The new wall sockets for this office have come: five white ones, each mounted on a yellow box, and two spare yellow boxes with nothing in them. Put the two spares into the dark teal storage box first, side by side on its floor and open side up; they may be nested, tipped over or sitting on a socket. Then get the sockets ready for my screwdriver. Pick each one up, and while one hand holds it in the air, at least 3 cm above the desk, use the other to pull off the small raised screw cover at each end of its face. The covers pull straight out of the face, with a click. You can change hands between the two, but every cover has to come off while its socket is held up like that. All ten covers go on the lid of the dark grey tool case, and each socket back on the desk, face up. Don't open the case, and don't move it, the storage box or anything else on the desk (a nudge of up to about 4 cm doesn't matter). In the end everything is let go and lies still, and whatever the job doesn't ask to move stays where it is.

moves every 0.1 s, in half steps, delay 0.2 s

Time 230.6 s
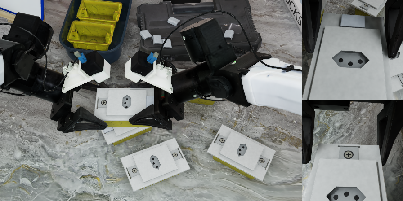C557 R488650348414551498499502600077 L477653347581559498503492400086

L525476505517502489500
L526476507517502489500
L525478505517502489500
L525482505515502490500
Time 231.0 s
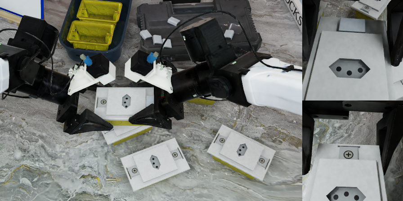C557 R488650348414551499499501600077 L479654347581558499503493400086

L521478506515502490500
L518476506515504490500
L514472504515502490500
L512472505515502490500
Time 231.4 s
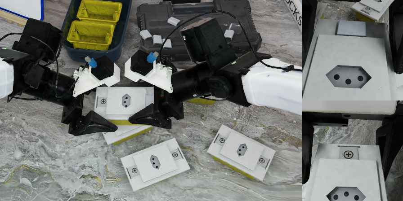C557 R488650348414551499499500600077 L481655348582558499503493400086

L511470504515502490500
L511468504516504492500
L509468505515504490500
L508470504514502491500
